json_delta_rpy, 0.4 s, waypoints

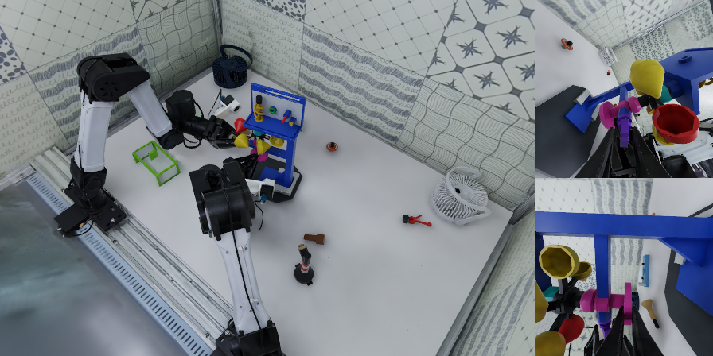R 359 37 100, 99 10 -3, -3 -2 -100, 8. L 367 90 129, 31 -95 0, -40 -14 91, 23. Camera -112 -423 856, 46 40 -79, 66 -75 0

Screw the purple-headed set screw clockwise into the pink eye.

{"right": {"position": {"x": 0.0, "y": 0.1, "z": -0.2}, "grip": 0.00}, "left": {"position": {"x": 0.3, "y": -0.2, "z": -0.1}, "grip": 0.12}}
